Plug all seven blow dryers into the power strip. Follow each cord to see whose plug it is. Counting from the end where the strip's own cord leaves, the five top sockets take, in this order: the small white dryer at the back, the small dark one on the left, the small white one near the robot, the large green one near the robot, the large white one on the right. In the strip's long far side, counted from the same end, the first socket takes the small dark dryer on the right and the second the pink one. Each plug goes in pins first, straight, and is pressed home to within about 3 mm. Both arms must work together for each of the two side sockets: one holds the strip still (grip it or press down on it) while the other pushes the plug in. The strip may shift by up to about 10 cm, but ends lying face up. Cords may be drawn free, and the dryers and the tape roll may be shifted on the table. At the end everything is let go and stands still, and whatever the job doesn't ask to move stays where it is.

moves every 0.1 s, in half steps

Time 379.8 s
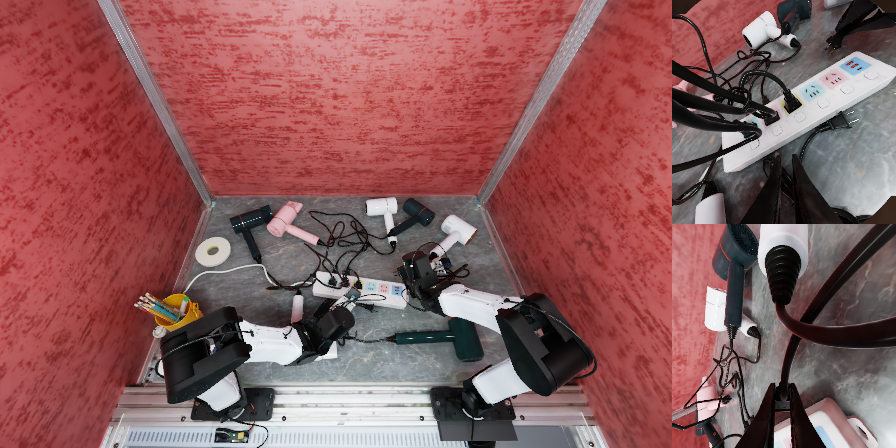C552 R561710362500571570547562437015 L508710333533554577581527447013

R496488511 L491522504491482482500
R496494506 L493516504495488489500
R497496504 L493514504497492495500
R497496504 L490514503497494499500
R499496503 L489516501
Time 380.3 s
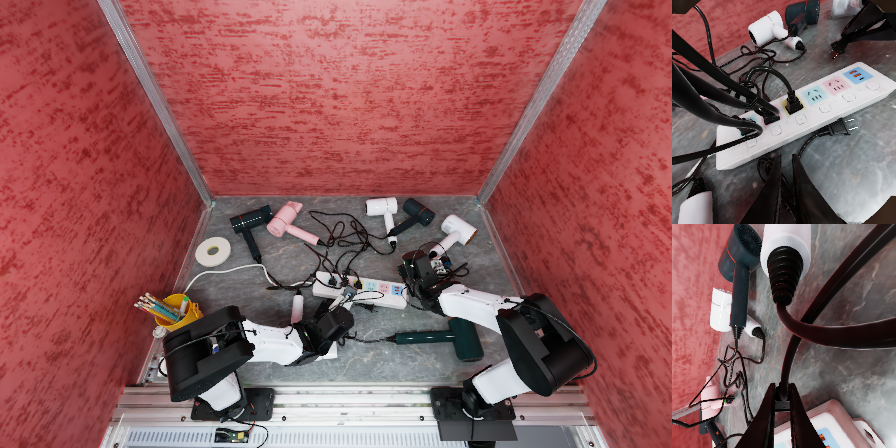C552 R561710363500570571547563438015 L509710333533553578585520451013

R499498503 L487518502497496504500
R496498502 L489516501
R496498502 L492512502
R496498500 L496502502
hold
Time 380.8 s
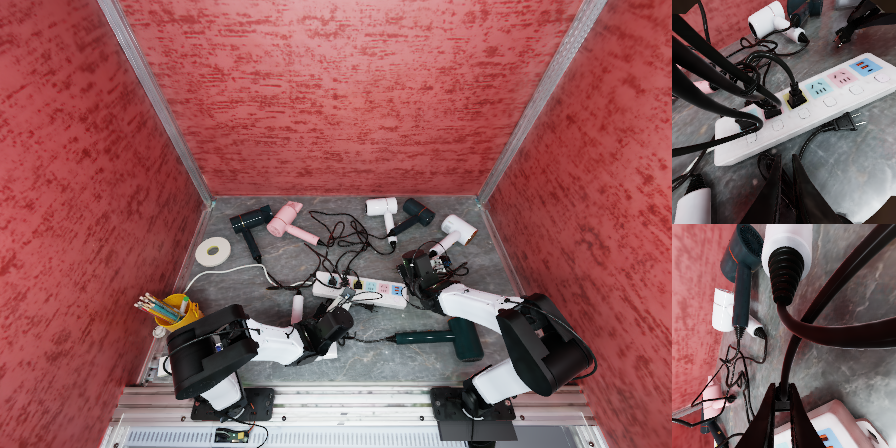C552 R561709363500570572546564439015 L507713333531555577585520451013

hold
hold
hold
hold
hold
R495500494506492486490
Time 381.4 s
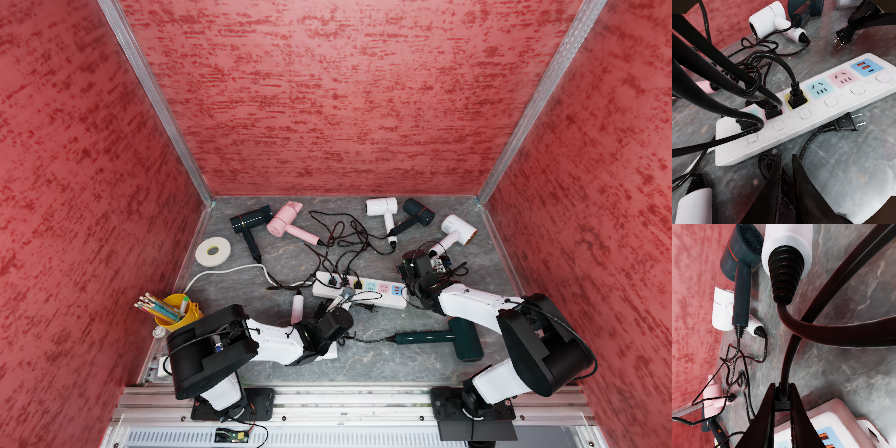C552 R560709363499570572547564439015 L507713333531555578585520452013

R490496489512486474490
R486494485519480461490
R488494481522478455490
R495496482525480452490
R497490486527482451490
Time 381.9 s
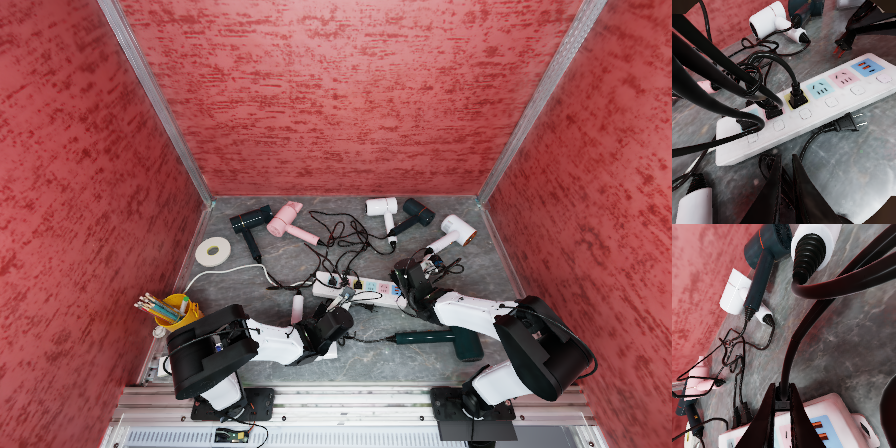C552 R555708360500563577567557453015 L507713333531555578585520452013

R496486488529482450490
R496484488530484449490
R495484487529484447490
R495486485528486445490
R495490485528488445490
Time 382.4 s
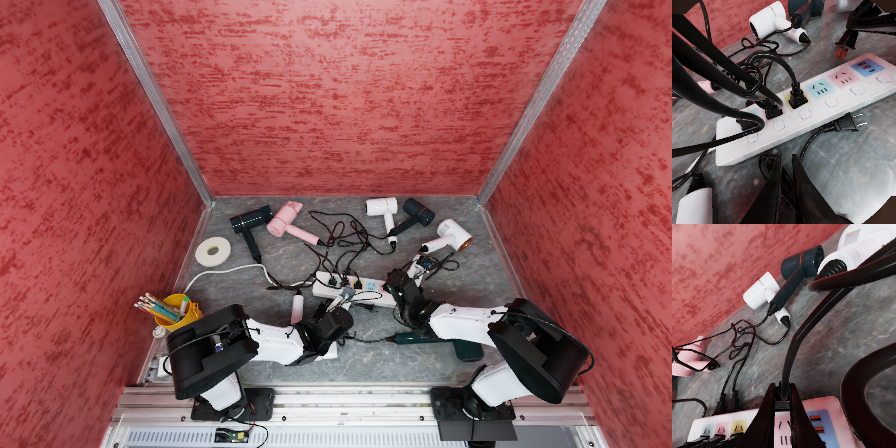C552 R550703358503549587587542473015 L507713333531555578585520452013

R495494482528490444490
R496496479525494443490
R495490480525496443490
R495488480528498444490
R495488478527498442490
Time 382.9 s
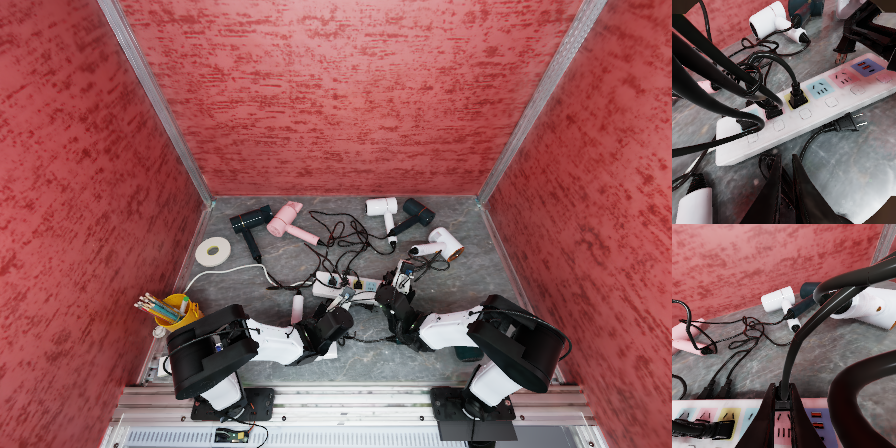C552 R545701355507536593597519486015 L507713333531555578585520452013

R499494476522502446490
R500492478520504454490
R502494481517506462490
R508498485512506471490
R509506487508506480490
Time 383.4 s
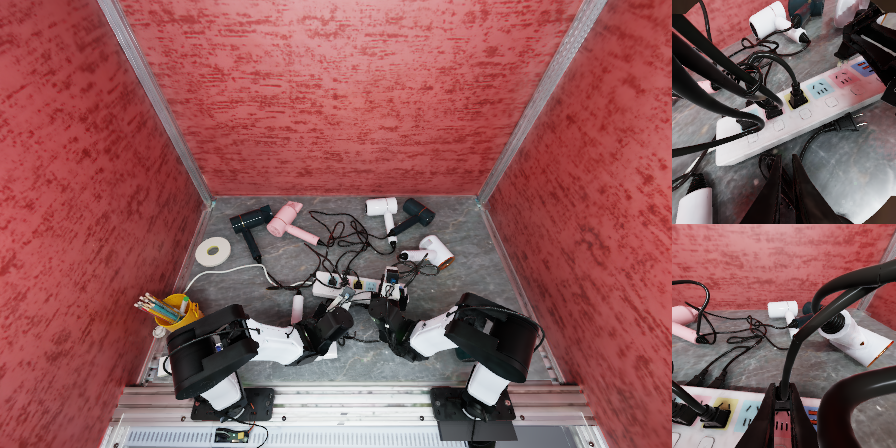C552 R541699352511523597599493490015 L507713333531555578585520452013

R510512488507508487490
R507522487504506491490
R504526487503506492490
R505518488502504495490
R506510490503504496490
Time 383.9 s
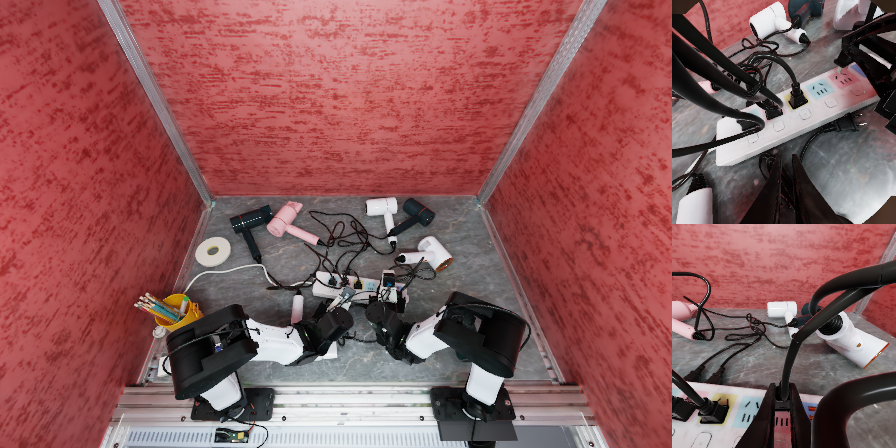C552 R541701351513521597599490489015 L507712333531555578585520452013

R508508494503504496490
R510510493503504496490
R510510493503504496490
R510512493501504497490
R510510493
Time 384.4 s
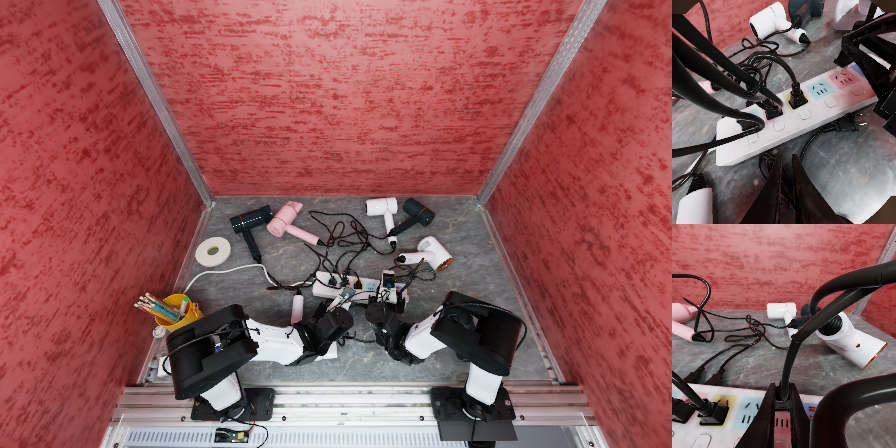C552 R541701351514520597599490488015 L507712333531555578585520452013

R508508494
R506506495
R505506497
R504504498
hold
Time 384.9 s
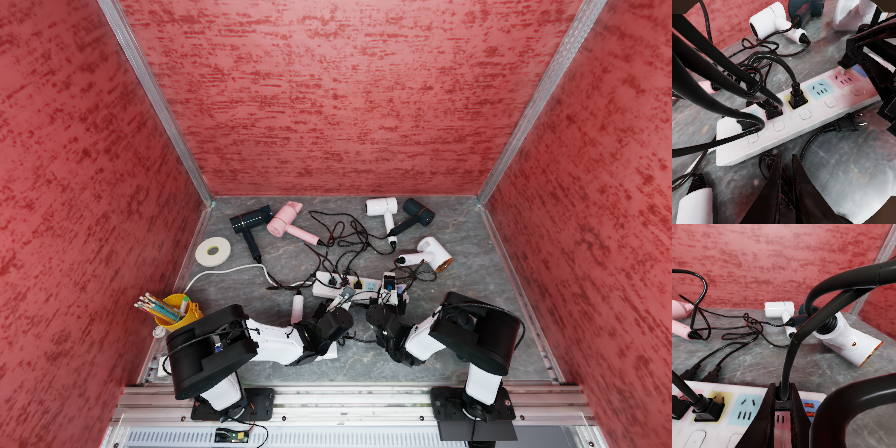C552 R542702350515520597599489487015 L507712333531555578585520452013

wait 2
R499502498500502500490 L494498496
R498502496498504501490 L488496495
R496502497 L487496493
R496502497 L486498494
R494496501498504501490 L485502492
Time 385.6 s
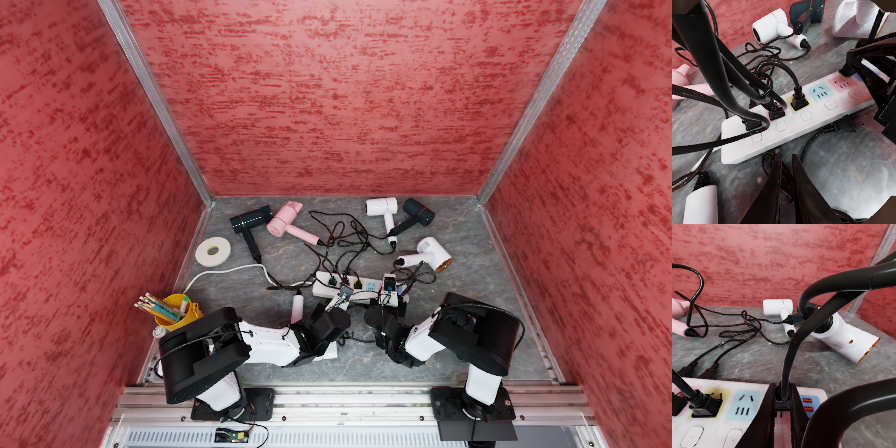C552 R542703349516521596598488486015 L506710333532553579586519452013

R492494502 L482504491
R491492500498506501490 L485508492
R491492500499506503490 L488510495
R492492497499506503490 L491512496496500506500
R496492497499506503490 L493512495496500506500
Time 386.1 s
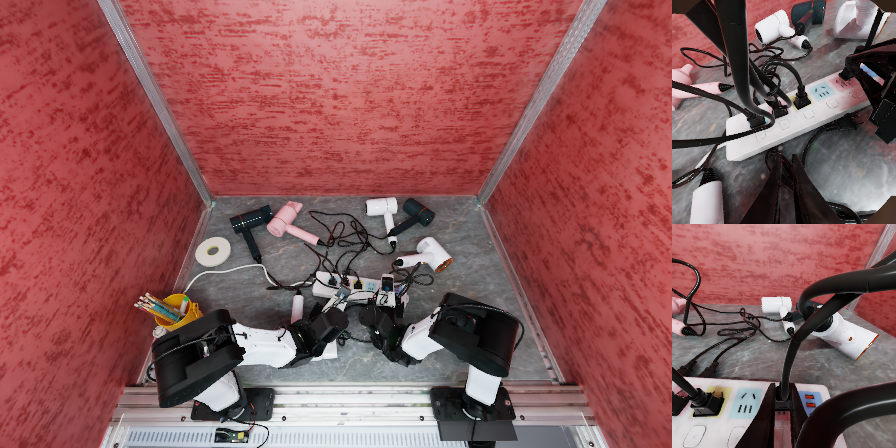C552 R541704349519522596598488484015 L505710332532553579586519453013

R496490496499508503490 L493512495
R494488496499508503490 L496510496
R496488496499506503490 L496508497
R499488498 L496506497
R502488499 L499504498
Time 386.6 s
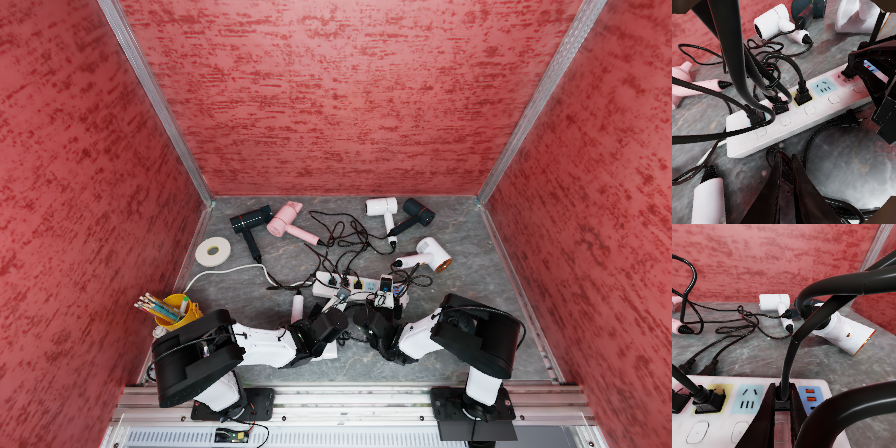C552 R541704348522524595597488481015 L504711332531555578586520452013

R498484501
R498484501
R496486502
R496490502
R498496501
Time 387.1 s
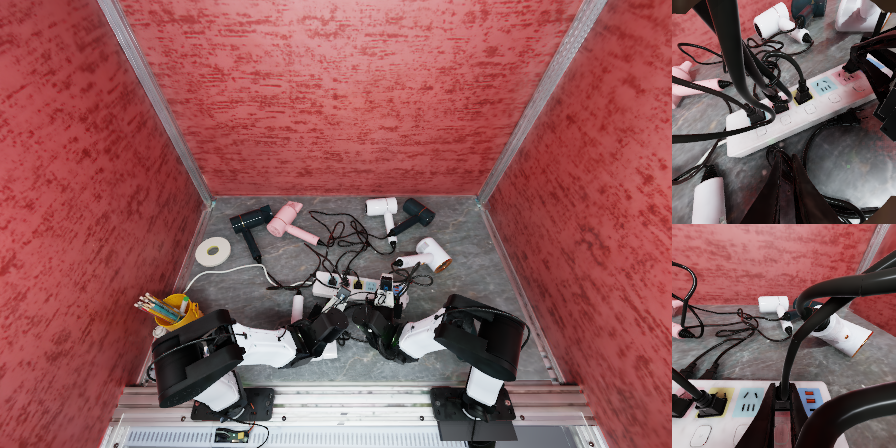C552 R541703348522523595597489480015 L504711332530555578585520452013

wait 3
R500502500
R500504500499500498490
R500504500
R500506500
R500508500
R500510500
R500512500500500500490
R498516501
R500518500
R500522500
R502524499
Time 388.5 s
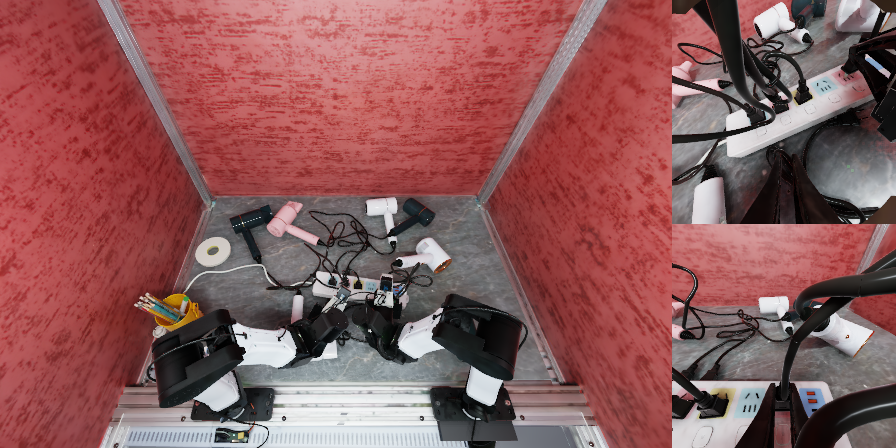C552 R541703348522523595597490480015 L504711332530555578585520452013

R502522499
R502520499
R502518499
R504518498
R504518498
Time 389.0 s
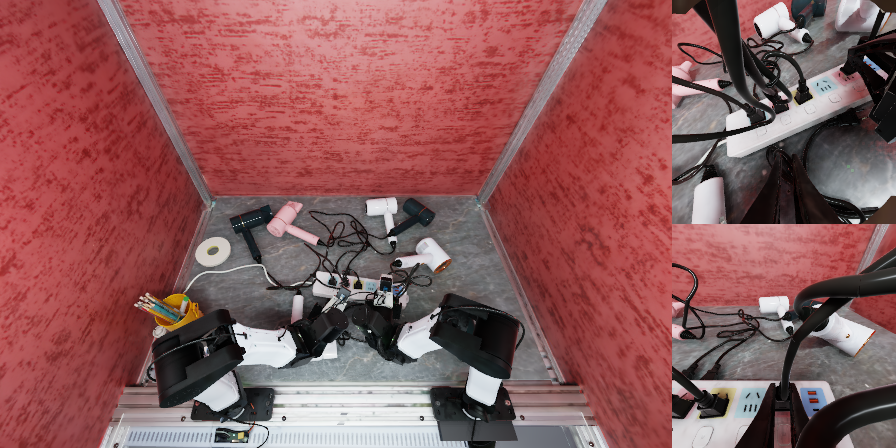C552 R540704348522523595597490480015 L504711332530555578585520452013

R504518498
R504516498
R504514498
R504514498
R502514499496498496490
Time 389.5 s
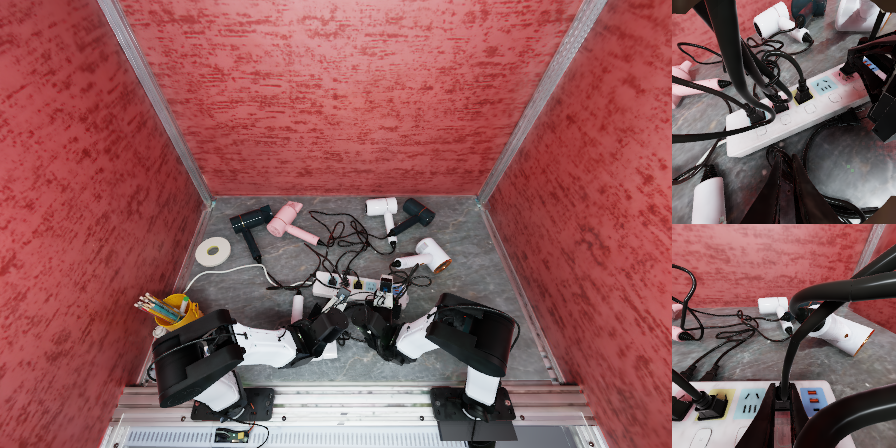C552 R541704348523521595597491478015 L504711332530555578585521452013

R502514499496498496490
R502512499496498496490
R501512497494496496490
R501512497494496496490
R501512497494496496490
R501512497496498496490
R504510498496498496490
R502510499496498496490
R502510499
R501510497
R501510497
R501508497
R501508497
R501508497
R501508497
R502508499
R503508496
R503508496
R502508495
R504508494496498496490
R504508494496498496490
R505508493496498496490
R505508493496496496490
R505508493496496496490
R505508493496496496490
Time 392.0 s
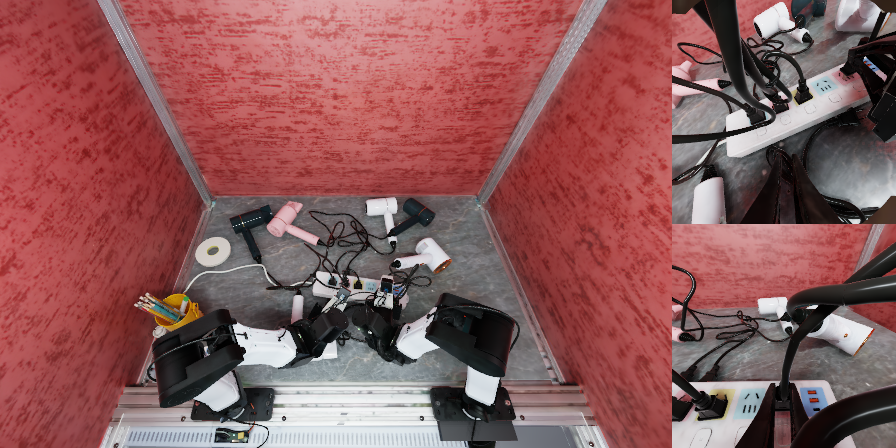C552 R541704348523521595597492478015 L504711332530555578585521452013

R505508493496498496490
R505508493496498496490
R505508493496498496490
R505508493495498494490
R505508493495498494490
R504508494497498495490
R504508494497498495490
R505508493497498495490
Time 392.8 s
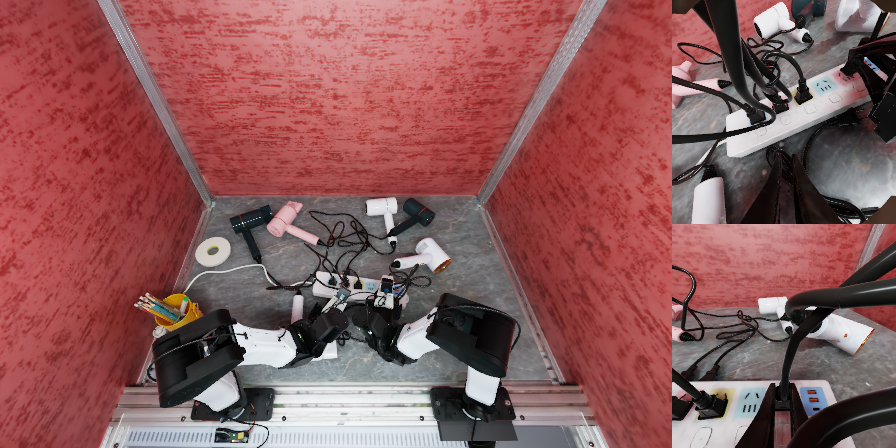C552 R541704348523521595597492479015 L504711332530555578585520452013

R504508494497498495490
R504508494497498495490
R504508494496498493490
R504508494497498495490
R504508494496498493490
R504508494497498495490
R505508493496498493490
R505508493496498493490
R504508491496498493490
R506508490496498493490
R506508490496498493490
R506508490496498493490
R506508490496498493490
R508508489496498493490
R506508490496498493490
R506508490496498493490
R506508490496498493490
R506508490496498493490
R506508490496498493490
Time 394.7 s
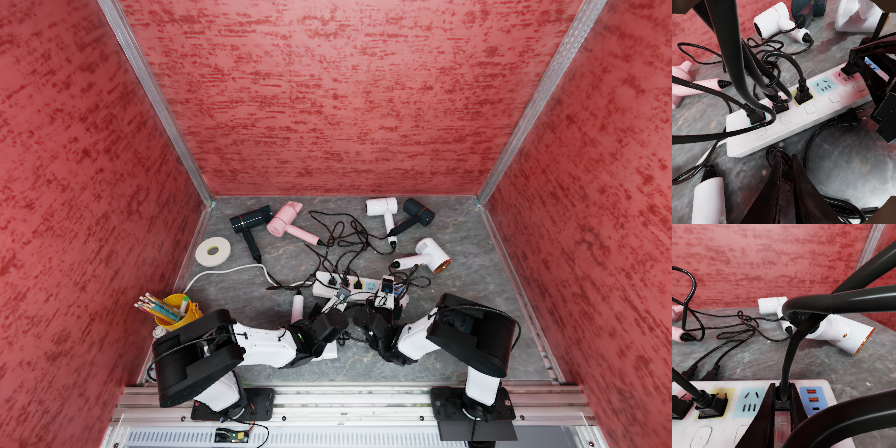C552 R541704348522521595597493479015 L504711332530555578585520452013

R506508490496498493490
R506508490496498493490
R503500492
R504488498
R503490496
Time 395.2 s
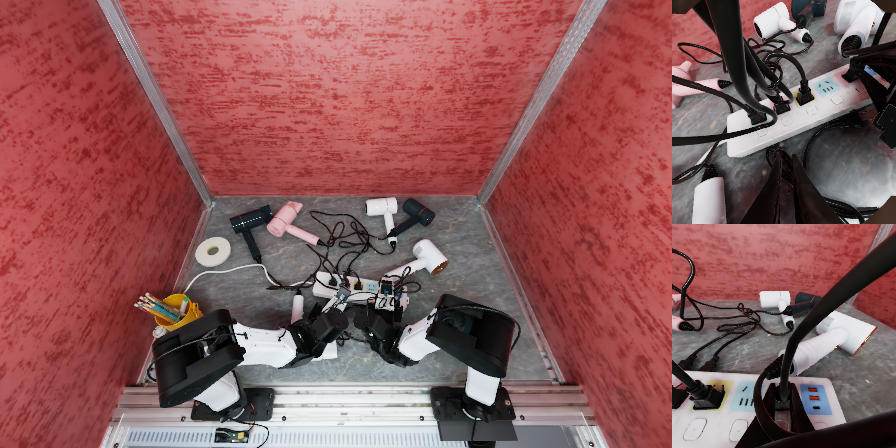C552 R541707347520524595598489482015 L504711332530555578585520452013

R504490498
R502490499
R503490501
R503490501
R503490501
R503490501
R503492501
R503512496495498494490
R504534491484492486490
R505534493485492488490
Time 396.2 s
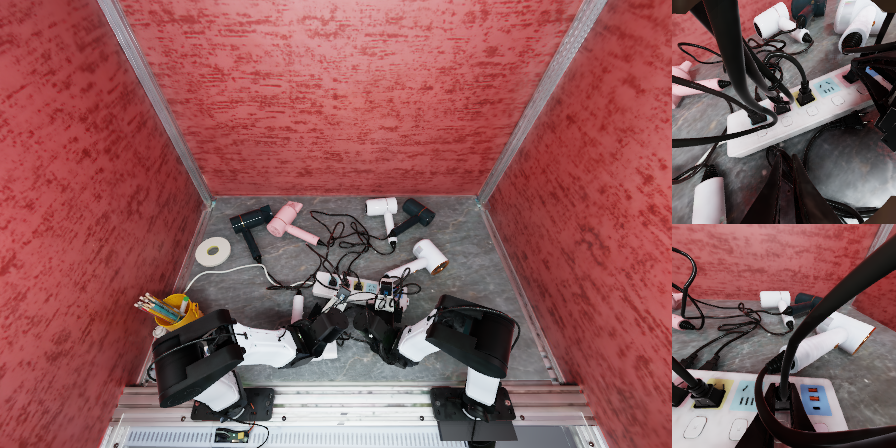C552 R541707346520524595598488482015 L504711332530555578585520452013

R504532494485492488490
R510560484473486478490
R516590474461480468490
R516588474461482468490
R520608465453478461490
R529632454444474455490
R529630454444474455490
R529628454444474455490
R520604465454478463490
R515580477465484471490
R509552487477488480490
R503524496488494490490
R502514499496498496490
R502508504503502501490
R502510504
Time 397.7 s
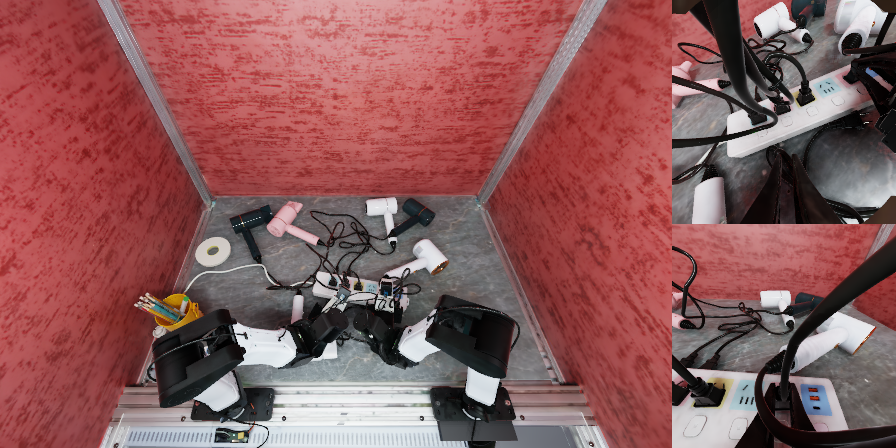C552 R541707346520524595598488482015 L504711332530555578585520452013

R501510502
R502512504
R502514504
R502514504
R501514502
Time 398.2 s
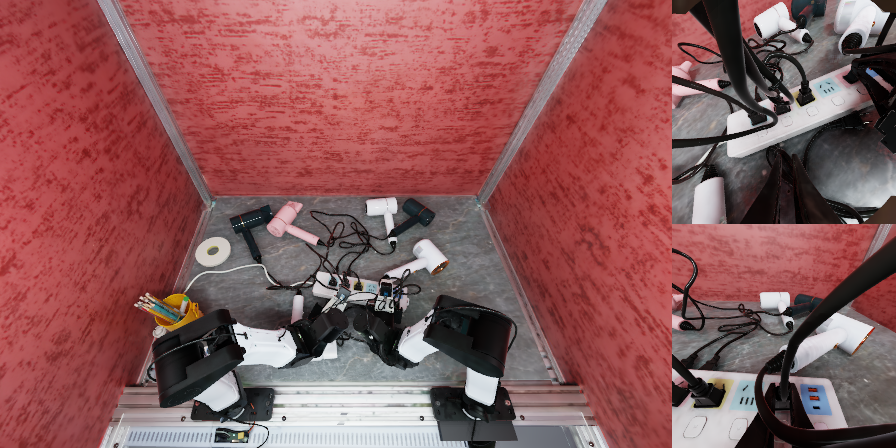C552 R541707346521523595598488481015 L504711332530555578585520452013

R499512503
R498512501
R496510502495496498490
R498512501495496498490
R496510502495496498490
R498510501
R498510501
R499510503
R498510501
R498508501
R498508501
R498508501
R498508501
R498508501
R498508501
R501522497489500496490
R504534494484500490490
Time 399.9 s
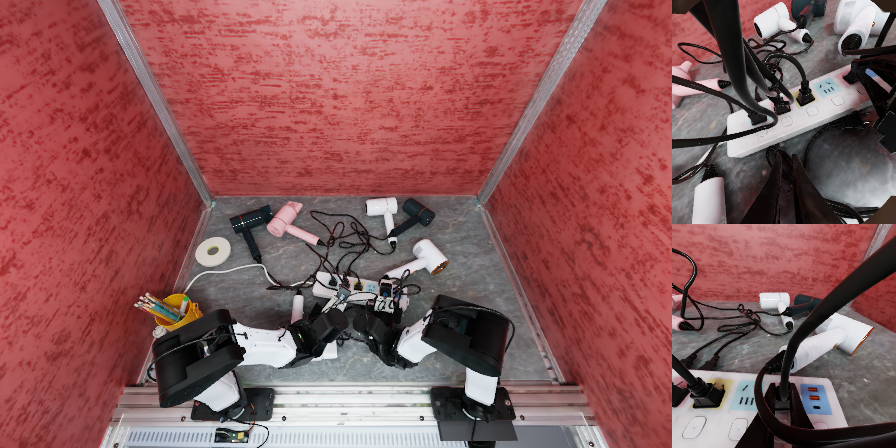C552 R541707346522522595597488481015 L504711332530555578585520452013

R504532494484500490490
R503530492485498492490
R507552483476492483490
R512582474462484474490
R512580474462482474490
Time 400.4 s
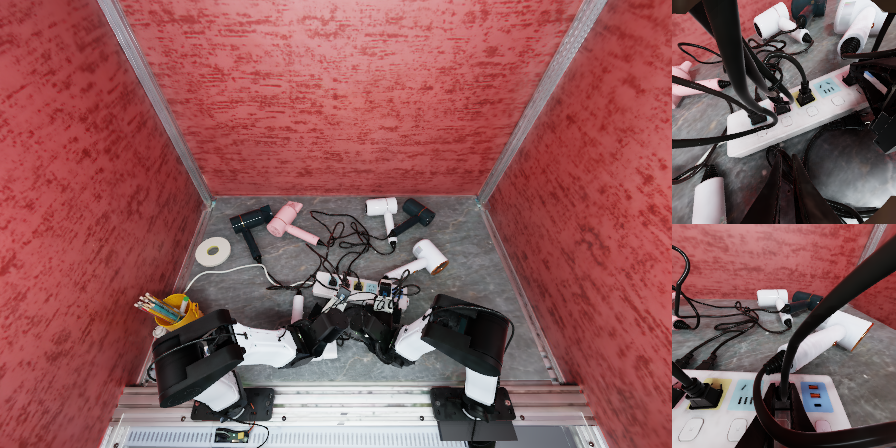C552 R541708346523524594597488479015 L504711332530555578585520452013

R517608462450478467490
R524634450437472460490
R522634451436472458490
R531656437425468453490
R531652437426468455490
R529650438427468456490
R529650438427468456490
R529650438427468456490
R529650438427468456490
R529650438427468456490
R529650438427468456490
R529650438427468456490
R529650438427468456490
R529650438427468456490
R529650438427468456490
R529650438427468456490
R529650438427468456490
R500500500500500500490
hold
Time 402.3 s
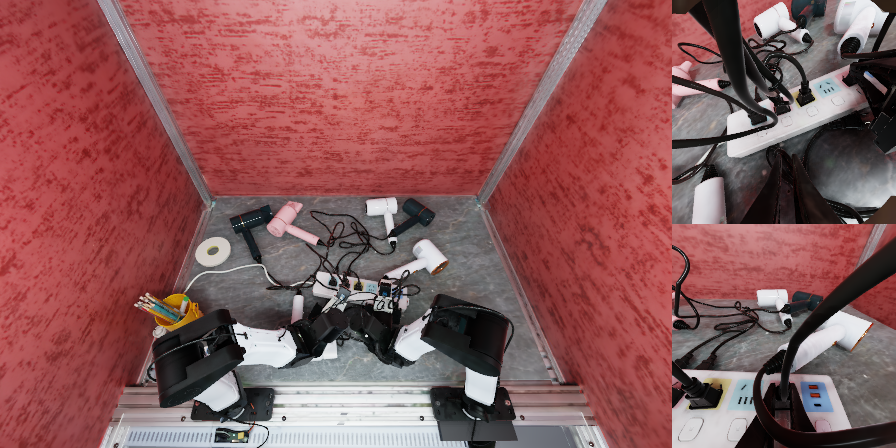C552 R541708346524524594597488479015 L504711332530555578585520452013

R497500504
R501508502493498495490
R501508502493498495490
R498510501493496495490 L492488484
R496514502491494496490 L486476467
R493514508490492498490 L477466454
R488514513490490498490 L470464446
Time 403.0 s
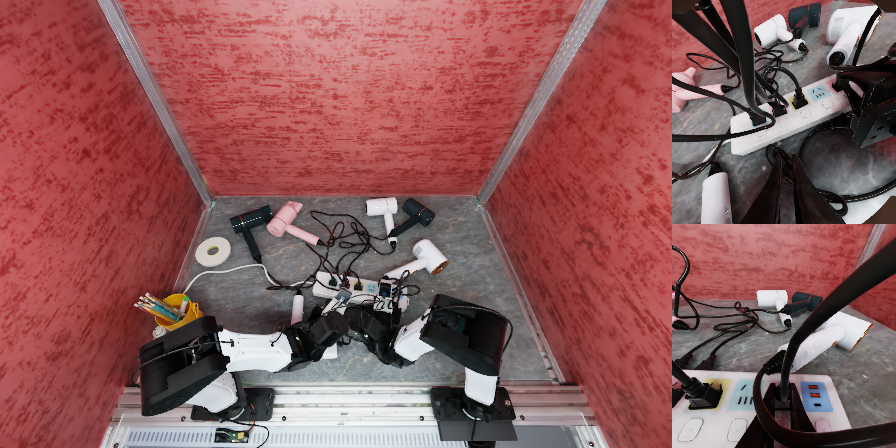C552 R541708346524523594597488479015 L505705328533552579585519451013

R485514519490488498490 L454478449494500505500
R483514520492488497490 L444492452488502513500
R480514523492486497490 L436498463480510519500
R479512524492484497490 L435500468474518524500
R477514525492484497490 L436506476467530528500
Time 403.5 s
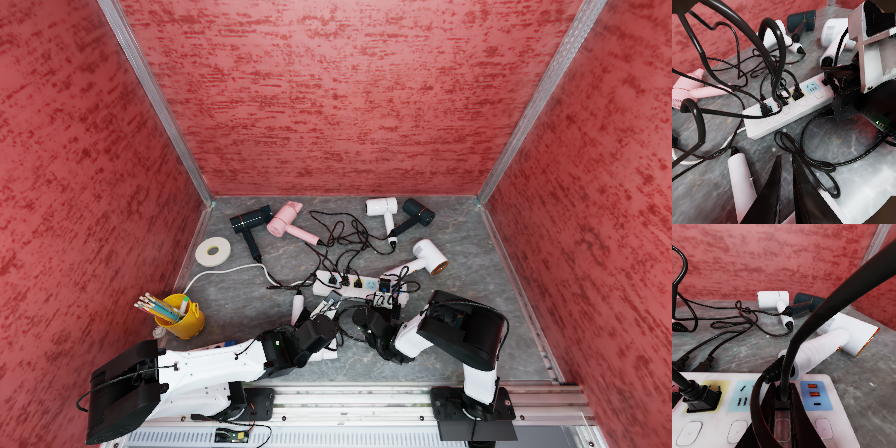C552 R541708349523523595597488480015 L499698323535555576584518448013

R474514524492482497490 L439508481462538531500
R473514522492482497490 L448504481464550522500
R472514521490482498490 L454504476466558513500
R475514517492484497490 L459502471473566500500
R477514512492486497490 L469496469480568492500
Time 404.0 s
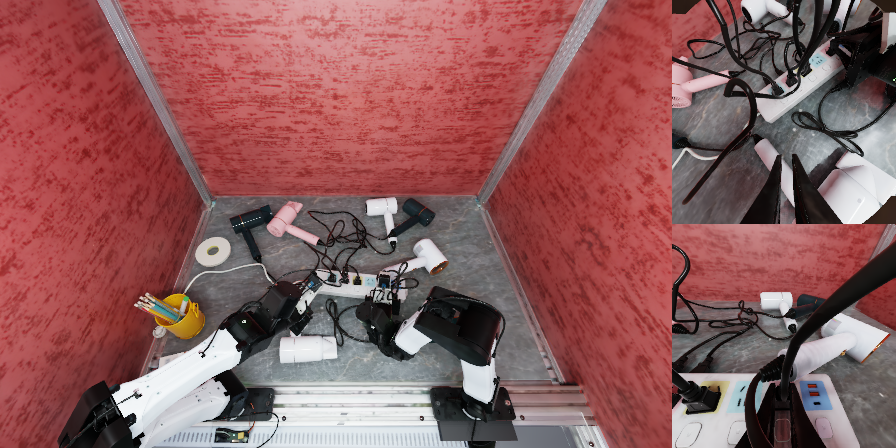C552 R541708353520523595598487482015 L482696326541571558571515432013

R478514509492486497490 L494492465487560488500
R480514505491488496490 L504488464496558484500
R482514505491490496490 L510482466503554479500
R485514501491490496490 L499478476506546477500
R485514501491490496490 L504484476505538479500
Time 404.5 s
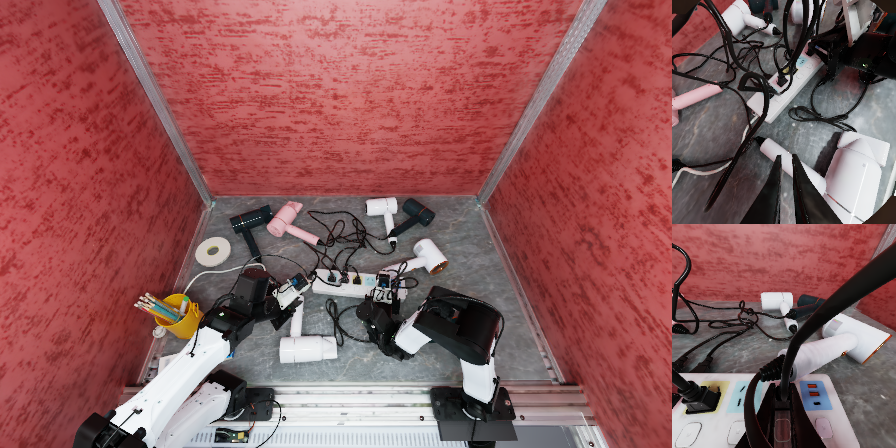C552 R541708353520523595598487483015 L477694326557567547556510418013

R485514501491490496490 L510492470504536482500
R485514501491490496490 L509494469506532481500
R486514503491490496490 L502496472506528481500
R486514503491490496490 L501498475508526480500
R485514501491490496490 L502492477510526479500
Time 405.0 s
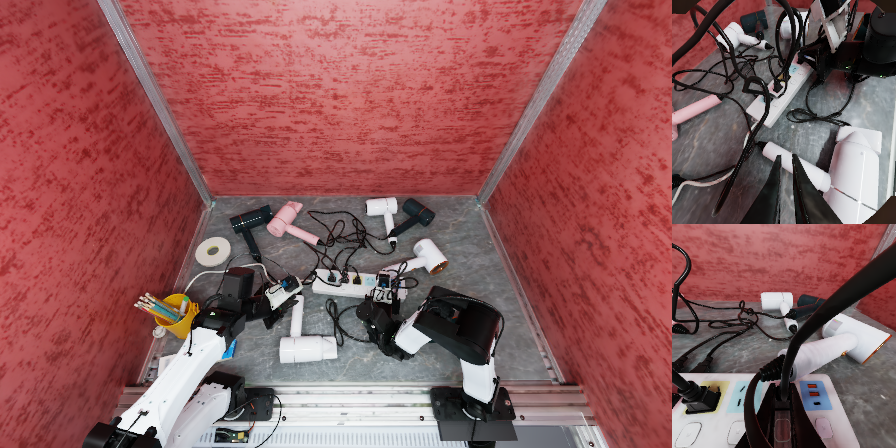C552 R541708353520523595598487483015 L475692326567560544548510413013

R485514501491490496490 L509494478507524483500
R486514503491490496490 L515494477504520487500
R486514503491490496490 L517498476501516488500
R485514501491490496490 L515500477499512489500
R485514501491490496490 L513502478497510490500
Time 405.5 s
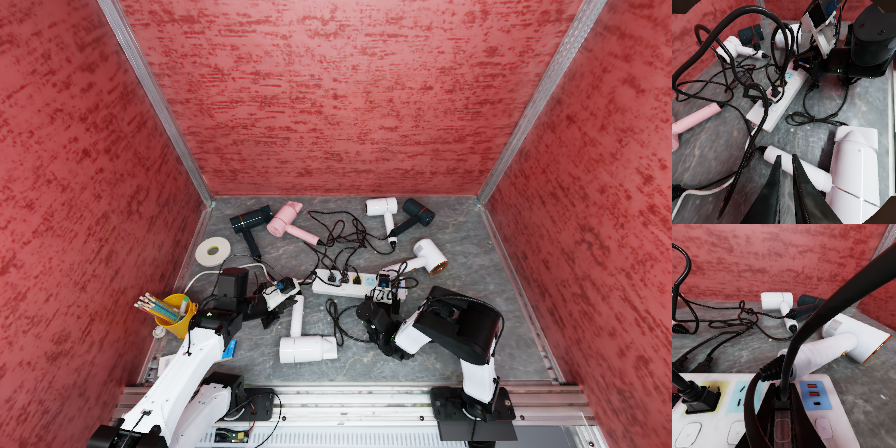C552 R541708353520523595598487483015 L475691325571556542543512411013

R486514503491490496490 L512504479498510492500
R486514503491490496490 L510502484499508494500
R485514501491490496490 L506498490500506496500
R485514501491490496490 L504496494
R485514501491490496490 L501498497
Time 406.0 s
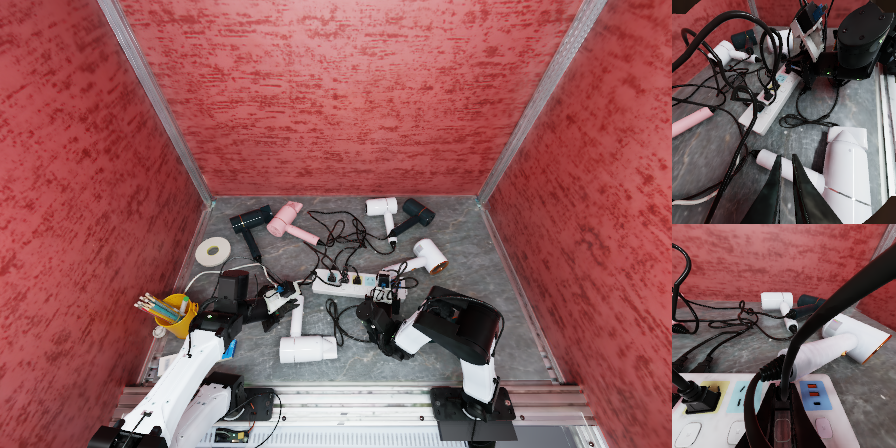C552 R541708353520523595598487483015 L477691323575554539540510409013

R486514503491490496490
R485514501491490496490
R485514501491490496490 L498504501
R485514501491490496490 L498504501
R485514501491490496490 L498504501
R486514503491490496490
R486514503491490496490
R486514503491490496490
R485514501491490496490
R492510502493494495490
R501508502493498495490
R501508502493498495508
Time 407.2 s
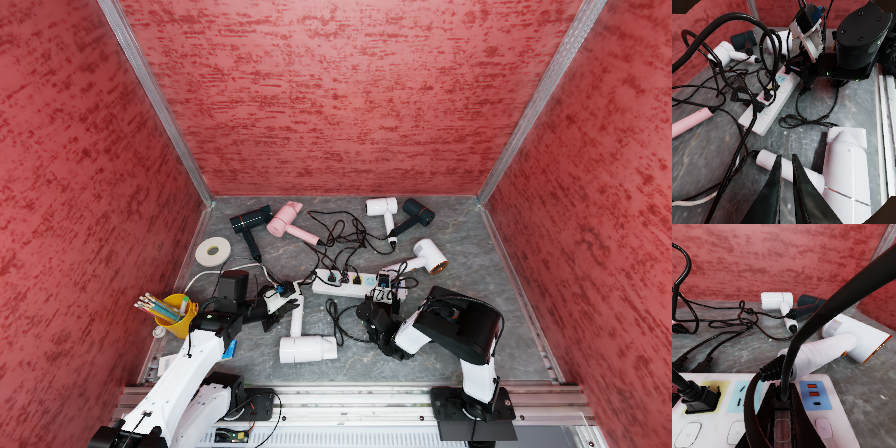C552 R541708353520523595598487483015 L477691323575554538540510409013

R501508502493498495500
R501508502493498495500
R501508502493498495500
R500508500493498495500
R501508502494498496514
R501508502494498496508
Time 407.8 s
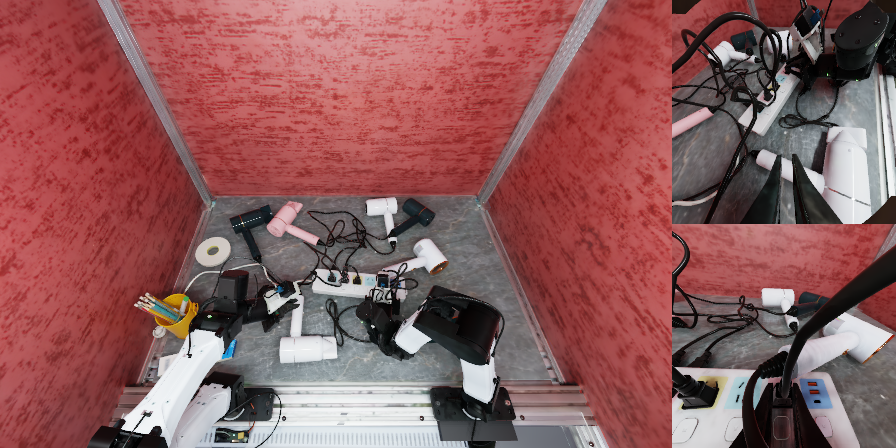C552 R541711353519526595597483485023 L477691323575554538540510409013

hold
R496484504505502506500
R497480504507504505500
R497480504507504505500
R499482503507504505500
R495478487507504505500
R491474469507504505500
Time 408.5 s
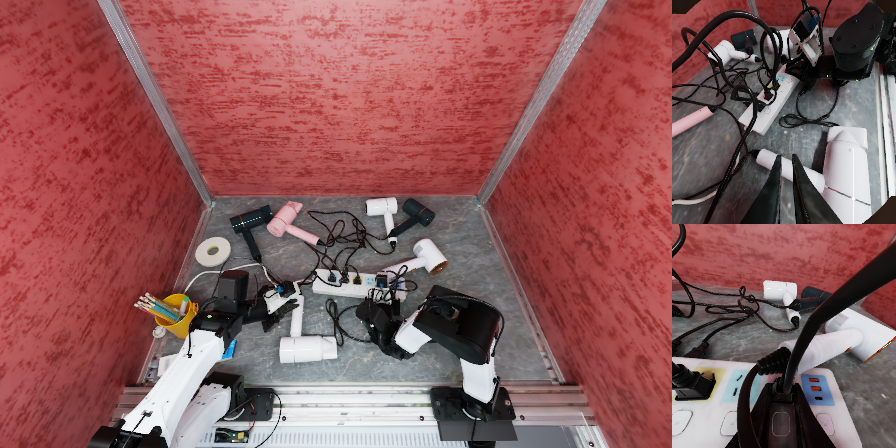C552 R541712352519528594597481487023 L477691323575554539540510409013

R493472459507504505500
R492472453507504505500
R496478457505504506500
R500482460505504506500
R501480466506504508500
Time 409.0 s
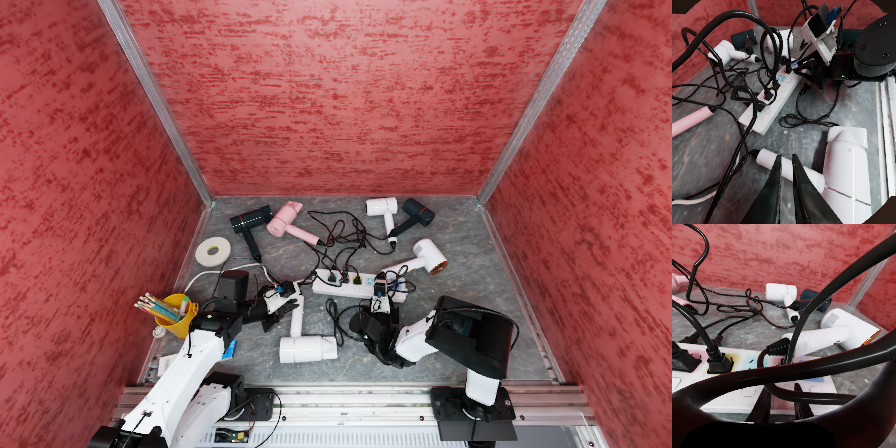C552 R539709345519528594597480487023 L477691323575554539540510409013

R500478469506504508500
R502472472506504508500
R501468475506504508500
R500460478506504508500
R498456479506504508500
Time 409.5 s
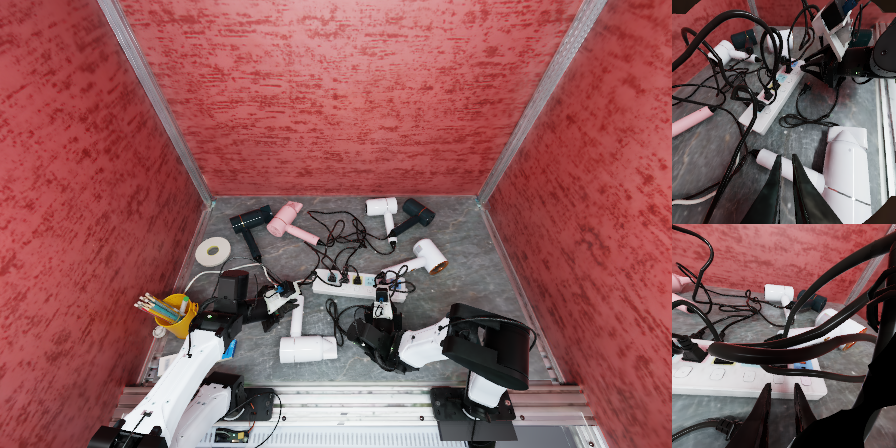C552 R539705339519528594597479486023 L477691323575554539540510409013

R495462485507504510500
R492472493507502510500
R494482496506502508500
R493484499506502508500
R491484500507502510500
